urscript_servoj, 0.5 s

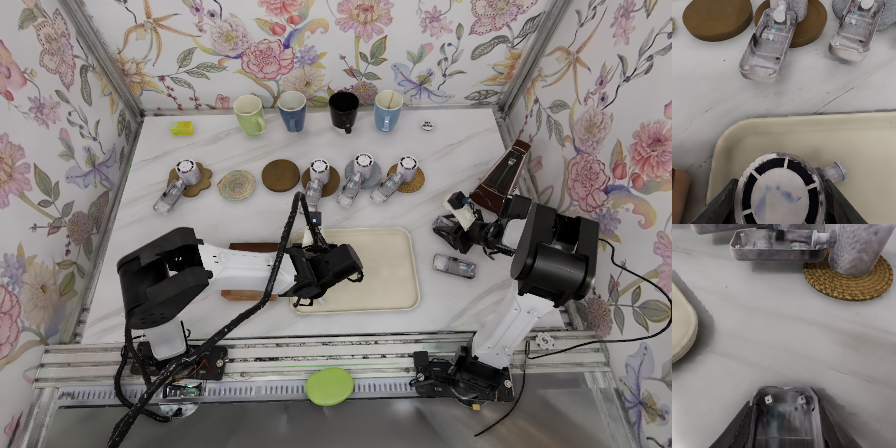R joints -18 111 48 -1 -52 -58, 378 -286 13, 49 67 -56, 80 -59 -1, 42. L joints -64 104 55 -19 -44 -57, 272 34 51, 75 7 -65, 7 -100 -3, 53. Camera -137 -41 878, 50 3 -87, 7 -100 0
servoj([-0.3086, 1.9325, 0.8310, -0.0256, -0.9098, -1.0206]) # right
rq_move(142) # right
servoj([-1.1128, 1.8087, 0.9675, -0.3262, -0.7766, -0.9934]) # left
rq_move(114) # left

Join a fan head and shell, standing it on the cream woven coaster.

servoj([-0.2605, 1.7060, 0.8614, -0.2867, -0.9167, -1.1631]) # right
rq_move(255) # right
servoj([-1.1462, 1.6993, 1.0687, -0.5404, -0.8044, -1.0101]) # left
rq_move(223) # left
